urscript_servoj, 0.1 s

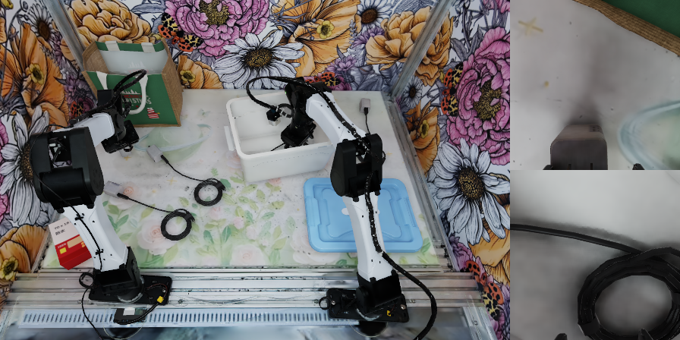R joints 20 143 133 -74 -2 -33, 470 -111 58, 10 8 -99, 81 -58 4, 40. L joints 15 110 74 -26 -10 -19, 435 444 60, 41 27 -87, 57 -82 2, 46. Camera -162 -7 844, 55 2 -83, 6 -100 2
servoj([0.3567, 2.4891, 2.3146, -1.2842, -0.0418, -0.5843]) # right
rq_move(148) # right
servoj([0.2541, 1.9225, 1.2905, -0.4507, -0.1681, -0.3300]) # left
rq_move(131) # left

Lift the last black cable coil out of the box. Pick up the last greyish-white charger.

servoj([0.3531, 2.5195, 2.2542, -1.2460, -0.0589, -0.5961]) # right
rq_move(147) # right
servoj([0.2590, 1.9771, 1.2612, -0.4007, -0.1878, -0.3345]) # left
rq_move(132) # left
